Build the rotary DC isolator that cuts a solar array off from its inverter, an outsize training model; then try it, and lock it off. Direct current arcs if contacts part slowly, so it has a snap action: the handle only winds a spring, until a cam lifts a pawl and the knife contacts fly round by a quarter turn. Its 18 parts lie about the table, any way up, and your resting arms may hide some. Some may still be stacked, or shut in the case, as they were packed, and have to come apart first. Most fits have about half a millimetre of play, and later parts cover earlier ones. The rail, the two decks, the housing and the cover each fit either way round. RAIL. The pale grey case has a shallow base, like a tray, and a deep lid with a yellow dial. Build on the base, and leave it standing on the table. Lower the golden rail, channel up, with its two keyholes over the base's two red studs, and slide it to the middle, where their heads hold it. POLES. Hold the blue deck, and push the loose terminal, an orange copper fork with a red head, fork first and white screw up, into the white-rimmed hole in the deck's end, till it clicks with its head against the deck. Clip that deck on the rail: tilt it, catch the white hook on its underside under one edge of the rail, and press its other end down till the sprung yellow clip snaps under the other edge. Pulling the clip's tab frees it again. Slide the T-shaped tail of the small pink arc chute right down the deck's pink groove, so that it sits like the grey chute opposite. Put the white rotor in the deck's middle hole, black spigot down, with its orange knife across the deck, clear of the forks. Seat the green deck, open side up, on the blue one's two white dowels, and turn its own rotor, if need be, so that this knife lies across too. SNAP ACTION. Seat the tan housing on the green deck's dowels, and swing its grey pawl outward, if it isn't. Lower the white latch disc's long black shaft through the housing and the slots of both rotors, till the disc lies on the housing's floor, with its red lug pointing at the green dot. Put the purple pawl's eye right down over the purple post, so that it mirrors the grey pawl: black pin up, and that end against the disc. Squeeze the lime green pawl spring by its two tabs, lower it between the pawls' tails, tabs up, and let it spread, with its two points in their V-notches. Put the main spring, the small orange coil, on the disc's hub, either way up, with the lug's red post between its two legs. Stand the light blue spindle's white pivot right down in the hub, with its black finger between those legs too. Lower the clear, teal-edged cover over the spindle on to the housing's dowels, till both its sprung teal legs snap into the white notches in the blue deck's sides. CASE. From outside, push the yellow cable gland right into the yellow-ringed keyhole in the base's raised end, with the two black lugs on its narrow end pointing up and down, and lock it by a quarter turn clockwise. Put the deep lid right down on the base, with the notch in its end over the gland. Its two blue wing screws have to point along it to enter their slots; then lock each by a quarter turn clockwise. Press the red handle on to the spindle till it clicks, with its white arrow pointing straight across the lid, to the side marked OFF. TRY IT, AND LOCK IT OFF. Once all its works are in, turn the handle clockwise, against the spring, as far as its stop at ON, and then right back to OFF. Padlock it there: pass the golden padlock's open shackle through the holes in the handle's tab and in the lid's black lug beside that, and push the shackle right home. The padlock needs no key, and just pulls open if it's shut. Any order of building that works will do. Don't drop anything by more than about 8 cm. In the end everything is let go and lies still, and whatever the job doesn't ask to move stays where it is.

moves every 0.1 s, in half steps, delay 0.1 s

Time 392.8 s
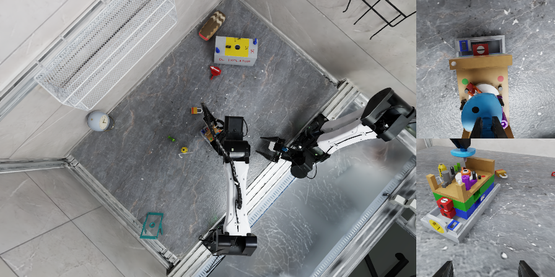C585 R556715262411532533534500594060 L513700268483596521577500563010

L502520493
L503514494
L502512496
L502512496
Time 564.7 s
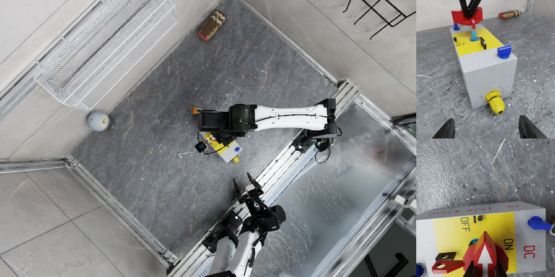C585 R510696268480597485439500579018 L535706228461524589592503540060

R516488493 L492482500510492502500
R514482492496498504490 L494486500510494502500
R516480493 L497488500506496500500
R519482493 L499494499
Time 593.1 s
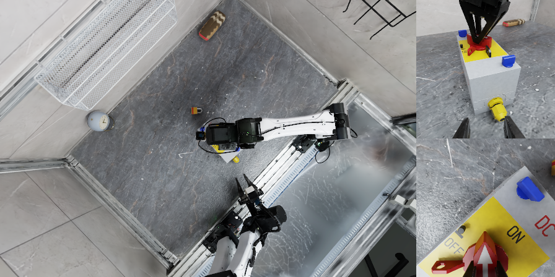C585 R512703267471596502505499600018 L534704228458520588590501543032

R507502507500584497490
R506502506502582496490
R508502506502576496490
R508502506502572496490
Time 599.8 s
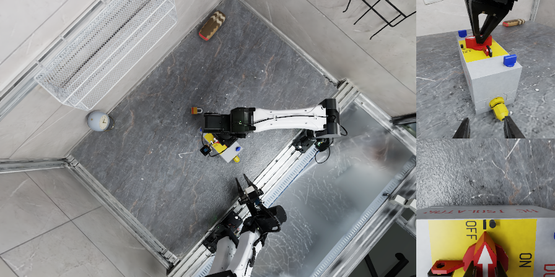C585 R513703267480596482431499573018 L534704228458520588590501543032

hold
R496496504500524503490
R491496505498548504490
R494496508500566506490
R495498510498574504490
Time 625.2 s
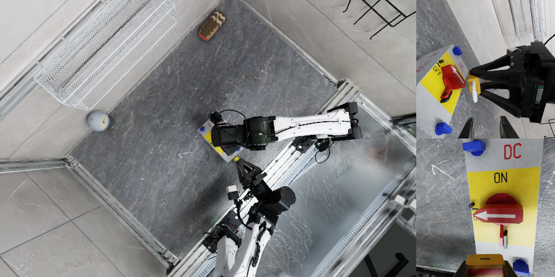C585 R518690260474596489575527560031 L529682245441516579519408533025

R504466499498516513490 L503504506
R501466504500510514490 L503504506
R500466506501506516490 L501502504
R500466506502504514490
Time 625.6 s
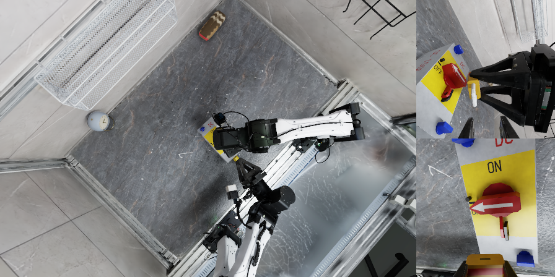C585 R519690259474596488580528553031 L529683246441517579518407533025

R500466506504502516490
R498468504502502514490
R499478501501500510490
R497492500
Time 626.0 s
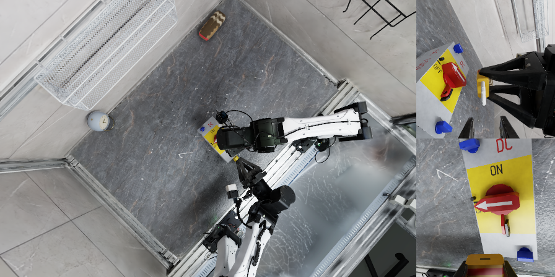C585 R519686259469594489579532552031 L529683246441517579518407533025

R497506500
R500508500
R500508500
R500506500
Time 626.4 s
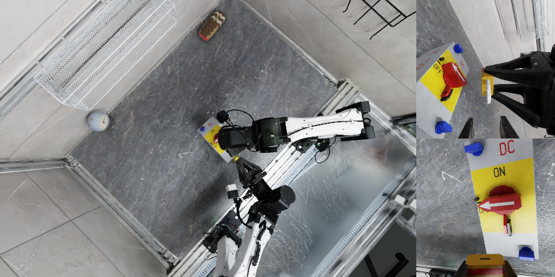C585 R519685259467594490579533552031 L529683246441517579518407533025

R499504499
R499504499
R499504499
hold
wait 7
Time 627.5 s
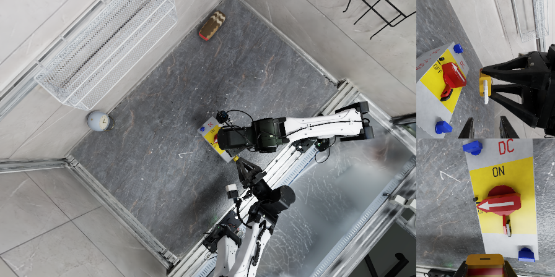C585 R519686259468594490579533552031 L529683246441517579518407533025

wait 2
L493500513
L485502522503502500500
L488502522
L492510524503506500500
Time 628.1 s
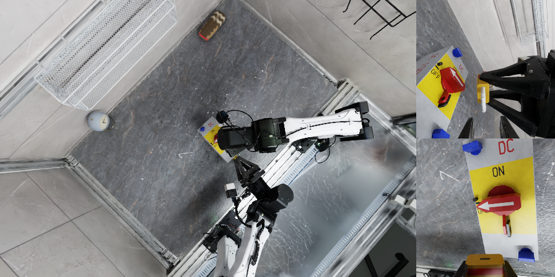C585 R519686259468594490579533552031 L527682248440517578517407533025

L495518521500506500500
L494522517
L495520515
L497518514
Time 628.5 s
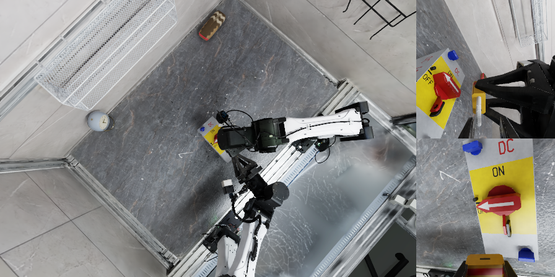C585 R519686259468594490579533552031 L525682251440516578517407532025

L497520514
L495520513
L495522513499504501500
L494522511
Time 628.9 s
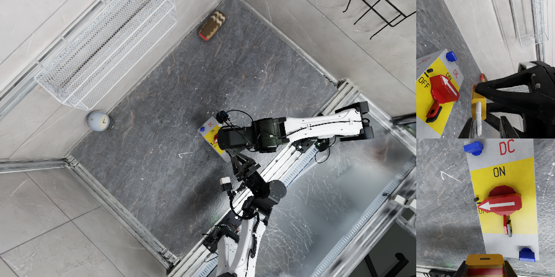C585 R519686259467594490579533552031 L523682253440516578517407532025

L497520508
L501518504
L504516502
L506516500
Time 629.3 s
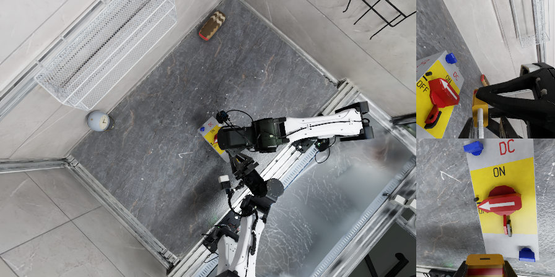C585 R519686259468594490579533552031 L522683254440515578518407532025

L506518500
L504518499
L503516500
L503508500
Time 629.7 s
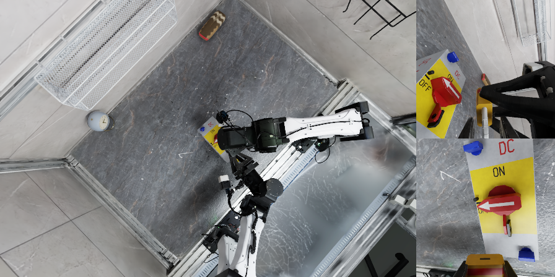C585 R519686259468594490579533552031 L523684254441516579518407533025

hold
hold
hold
hold
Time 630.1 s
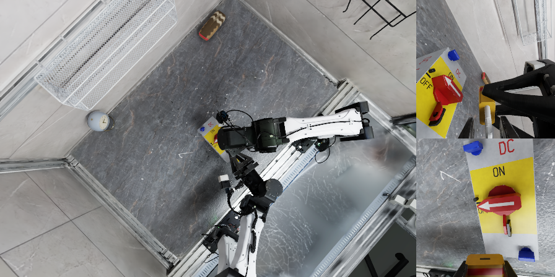C585 R519686259468594490579533552031 L523685254441516579518407532025

hold
L500500500499500501476
L500500500499500501476
L500500500499500501492
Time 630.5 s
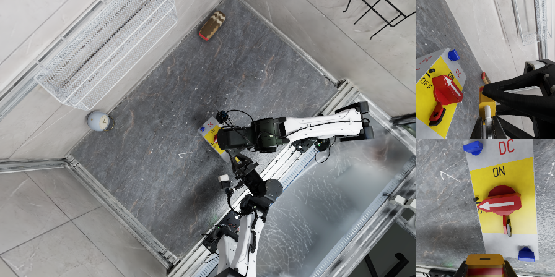C585 R519686259468594490579533552031 L523685254441516579518407532007

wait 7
L504502493
L510502488
L510500482
L510500479
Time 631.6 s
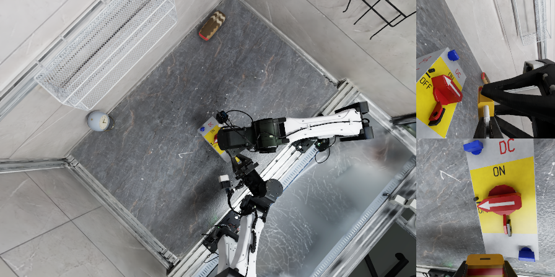C585 R519686259468594490579533553031 L523685254441515579518407532004

L512500478
L512500478
L508500482
L509500483
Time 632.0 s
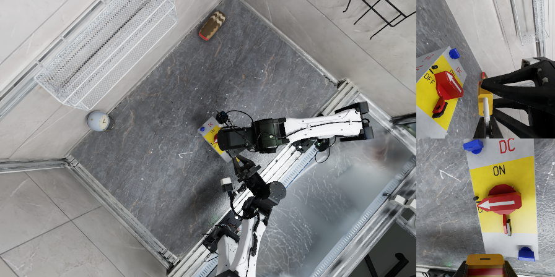C585 R519686259468594490578532553031 L525684251441515579518407532004

L510498485
L509498486
L506500489
L503500494
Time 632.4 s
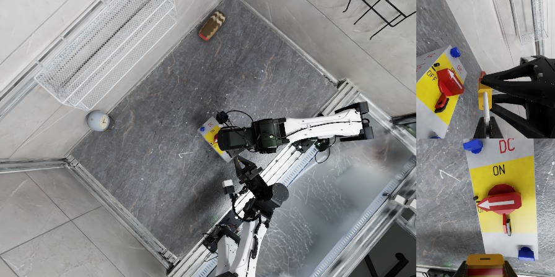C585 R519686259468594490578532553031 L526684250441515579518407532004

L502500496
L502500496
L502500496
L502500496
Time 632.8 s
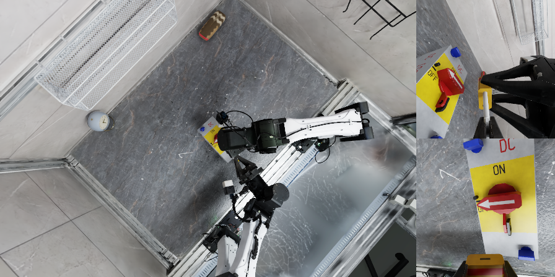C585 R519686259468594490578532553031 L526684250441515579518407532004

hold
hold
hold
hold
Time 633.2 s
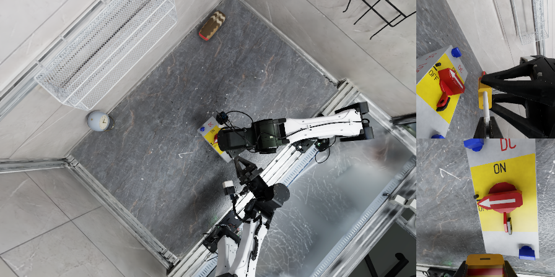C585 R519686258468594489578532553031 L526684249441516579518407532004

L500500500500502500521
L500500500500502500521
L500500500500500500515
L499496501
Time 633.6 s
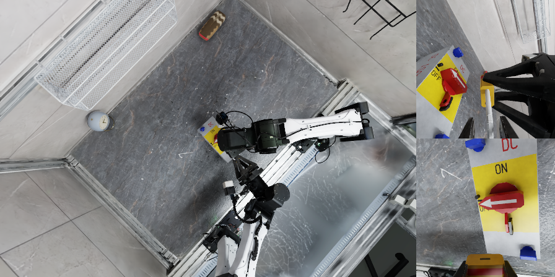C585 R519686258468594489578533553031 L527684249441517579520408534024

R503500503 L500494503504500496500
R503500503 L500494503504500496500
L502498490501498499500
R503500503 L504500475499496501500
L514498468496498504500
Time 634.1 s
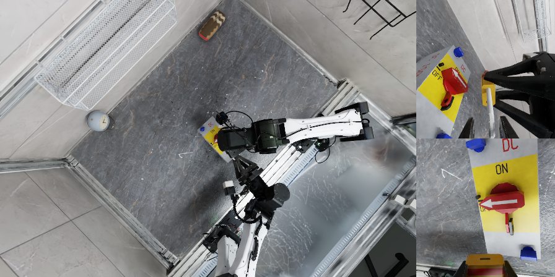C585 R519686258468594489578533553031 L527685248441517579520409535024

L515492464494498508500
L508496468481500524500
L499498470471502536500
L492506469452506560500
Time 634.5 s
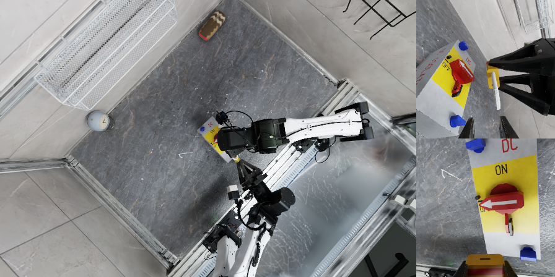C585 R519686259467594489578533553031 L531686244444519580527413540024

L491512467436510577500
R504502499508472500490 L494514467424516591500
R506504494516442502490 L495514466418518600500
R506506492525408504490 L498522472415522605500
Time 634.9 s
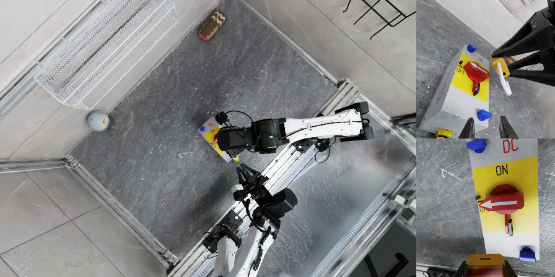C585 R519686259468594489576532557031 L532689239443525579555440558024

R503508489530386505490 L498526474412522608500
R498510480534370507490 L495528480412524611500
R495516474534360507490 L495528486411526609500
R495526472534356507490 L493528490415526605500
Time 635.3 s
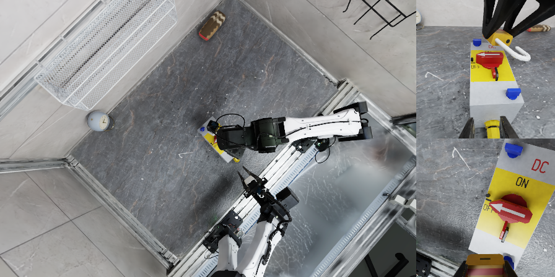C585 R519686259470595489537523590031 L533694236441529575579500562024

R498530472531356506490 L496526493418526600500
R501532472527364508490 L499522496430522586500
R502532473522372506490 L500518497439520575500
R499528473517392506490 L500512500455514557500
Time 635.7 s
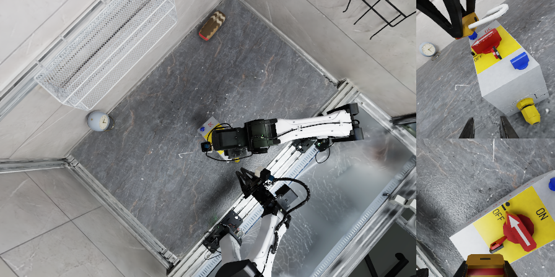C585 R518689258474596487475507597031 L532700235437531571572556540024

R496528473513410505490 L500506500466512543500
R498528474508434503490 L501498501481506529500
R496530476503452503490 L501494501490504518500
R496534479497470500490 L501494501495502513500
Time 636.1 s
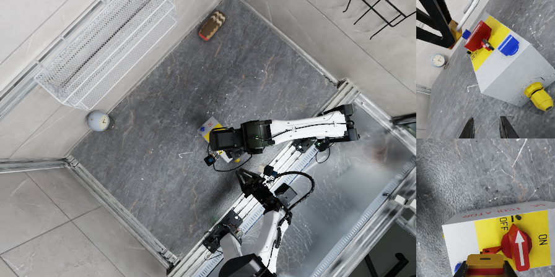C585 R517691257477596486440497580031 L532702235435531570562574525024

R499542479496480496490 L500494503498502510500
R508550479496486493490 L500494503500500508500
R510552479495490491490 L500494503501500507500
R510544482495492491490 L500492503501500507500
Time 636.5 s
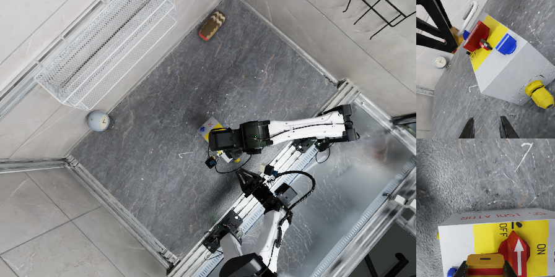C585 R517694257476596486434495575031 L532702235435531569561576523024

R506530480493492493490 L500492503
R503520480493492496490 L500492503
R506522480493492496490 L499494501
R506522480493492493490
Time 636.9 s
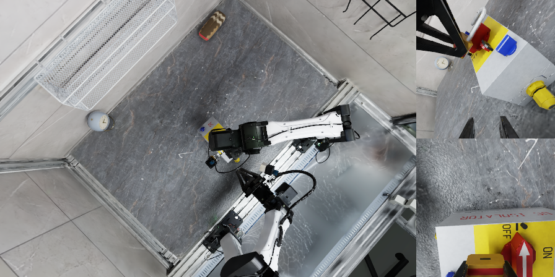C585 R517696257477596486434495575031 L532702235434529569559578523024

R509522480493494493490
R508518482494494494490
R507516487496496496490
R505510490
